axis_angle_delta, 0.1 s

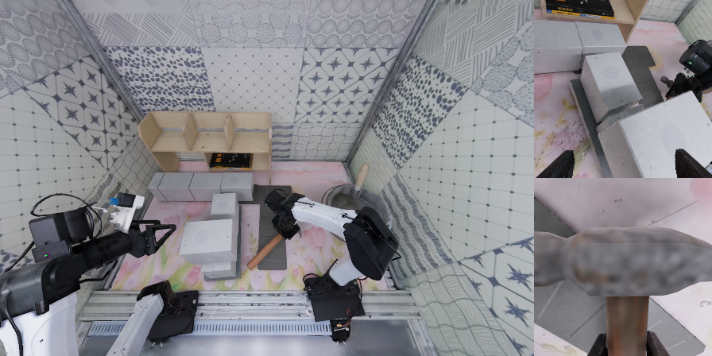R 208 -143 64, 2 3 -100, -78 -63 -4, 25. L 156 228 336, 61 -56 -56, -43 -83 36, 70. Camera -75 -44 804, 63 -6 -78, -10 -100 0

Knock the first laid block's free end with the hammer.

right position: -1.1 -0.8 -1.1; rotation: -0.74 0.68 0.02 2.4; gripper: 0.0
left position: 0.0 0.0 0.0; rotation: 0.55 0.25 -0.80 0.1; gripper: 7.0
